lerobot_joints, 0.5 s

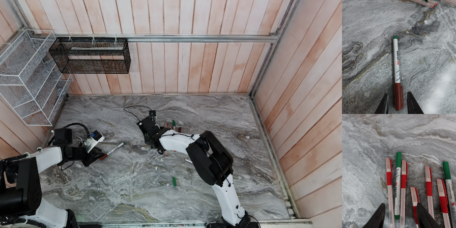R joints 43 122 84 -13 25 27, 433 7 56, 69 7 -72, 12 -99 1, 45. L joints 10 90 42 -18 37 50, 326 258 49, 42 -54 -73, -76 -65 3, 26. Camera -129 -61 878, 64 -1 -77, -2 -100 0
{"right_j1.pos": 43.2, "right_j2.pos": 122.5, "right_j3.pos": 83.6, "right_j4.pos": -13.3, "right_j5.pos": 25.1, "right_j6.pos": 27.1, "right_grip.pos": 47, "left_j1.pos": 10.0, "left_j2.pos": 89.8, "left_j3.pos": 41.9, "left_j4.pos": -17.7, "left_j5.pos": 37.2, "left_j6.pos": 50.1, "left_grip.pos": 27}

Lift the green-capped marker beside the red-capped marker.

{"right_j1.pos": 43.2, "right_j2.pos": 122.5, "right_j3.pos": 83.6, "right_j4.pos": -13.3, "right_j5.pos": 25.1, "right_j6.pos": 27.1, "right_grip.pos": 49, "left_j1.pos": 10.0, "left_j2.pos": 88.4, "left_j3.pos": 43.2, "left_j4.pos": -19.5, "left_j5.pos": 37.4, "left_j6.pos": 50.6, "left_grip.pos": 28}
